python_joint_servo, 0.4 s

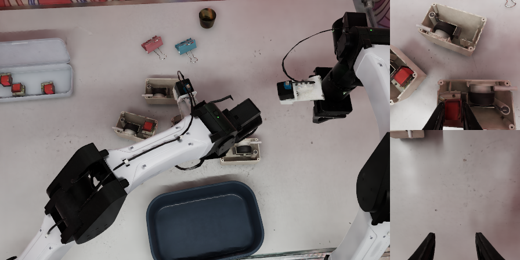R joints -2 116 99 -74 -5 -94, 383 -305 102, -1 9 -100, 100 3 -1, 49. L joints -54 134 109 -63 -36 -74, 351 -9 55, 50 32 -81, 42 -90 -10, 20. Camera 10 -15 878, 38 -2 -93, 1 -100 2
right.servo_j([-0.035, 2.024, 1.723, -1.290, -0.091, -1.647])
right.gripper.move(0.049)
left.servo_j([-0.943, 2.333, 1.911, -1.093, -0.636, -1.299])
left.gripper.move(0.020)

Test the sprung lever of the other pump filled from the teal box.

right.gripper.move(0.050)
left.servo_j([-0.931, 2.230, 1.746, -0.920, -0.609, -1.283])
left.gripper.move(0.013)
